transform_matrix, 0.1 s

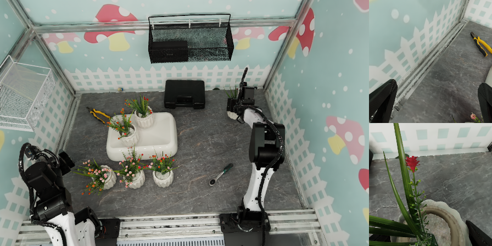R 556 -361 100, 74 -8 -67, -10 -99 0, 85. L 211 436 232, 77 52 -37, 56 -83 0, 91. Camera -133 -45 957, 56 -3 -83, -4 -100 1
right matrix: 0.667 -0.102 0.738 0.556 -0.065 -0.995 -0.079 -0.361 0.743 0.004 -0.670 0.100; gripper: 0.085
left matrix: 0.307 0.557 0.772 0.211 0.206 -0.831 0.518 0.436 0.929 0.000 -0.370 0.232; gripper: 0.091

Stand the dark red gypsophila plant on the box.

right matrix: 0.637 -0.008 0.771 0.535 -0.004 -1.000 -0.008 -0.320 0.771 0.002 -0.637 0.135; gripper: 0.063
left matrix: 0.307 0.557 0.772 0.211 0.205 -0.831 0.518 0.436 0.930 -0.001 -0.369 0.233; gripper: 0.092
